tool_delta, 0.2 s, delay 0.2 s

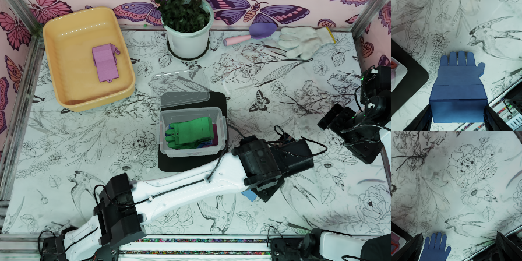R 366 689 256, 7 99 14, 73 4 -69, 91. L 156 727 169, 18 97 16, 72 -2 -69, 63. Camera 864, 1 93 38, 100 -1 0

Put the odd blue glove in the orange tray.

R500500500500500500501 L516467393497526482488
